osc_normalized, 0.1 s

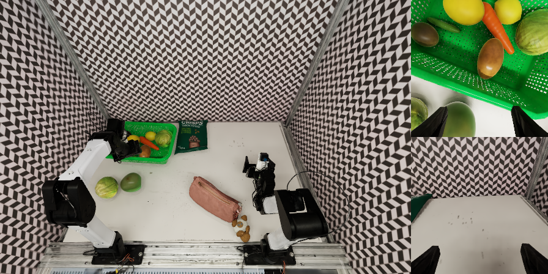R 379 -298 125, 99 -5 -16, -5 -100 -2, 93. L 398 309 154, 39 0 -92, 31 -94 13, 77. Camera -110 -61 890, 64 1 -77, 0 -100 -1

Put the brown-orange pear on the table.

[0.000, 0.000, 0.000, 0.000, 0.000, 0.000, -1.00, 0.037, -0.009, -0.018, 0.014, 0.007, -0.046, -0.63]
